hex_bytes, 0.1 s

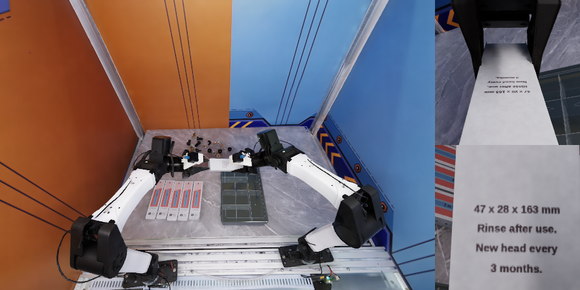R 49 619 444, -83 53 17, -7 -39 92, 48. L -64 575 418, 93 32 19, 6 39 -92, 27. Camera 847, -2 74 67, 100 3 0

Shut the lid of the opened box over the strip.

8008008008008008009F97FD800818800800800BA1
